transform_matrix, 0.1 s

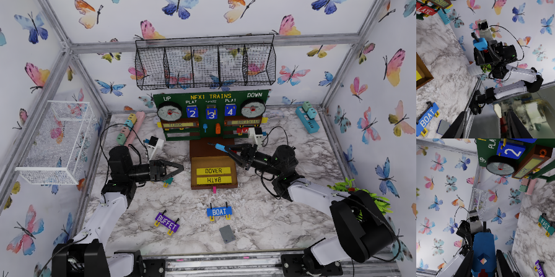R 331 -31 264, 40 91 6, 18 -2 -98, 25. L 266 133 265, 12 -99 -6, -40 -10 91, 44. Camera -89 36 945, 57 0 -82, -3 -100 -2
right matrix: 0.896 0.184 0.404 0.331 -0.407 -0.021 0.913 -0.031 0.176 -0.983 0.055 0.264; gripper: 0.025
left matrix: 0.910 -0.396 0.121 0.266 0.089 -0.100 -0.991 0.133 0.405 0.913 -0.056 0.265; gripper: 0.044

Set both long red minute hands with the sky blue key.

right matrix: 0.939 0.292 0.183 0.305 -0.190 -0.003 0.982 -0.003 0.287 -0.957 0.052 0.271; gripper: 0.014
left matrix: 0.908 -0.405 0.110 0.266 0.088 -0.073 -0.993 0.132 0.410 0.911 -0.031 0.276; gripper: 0.045
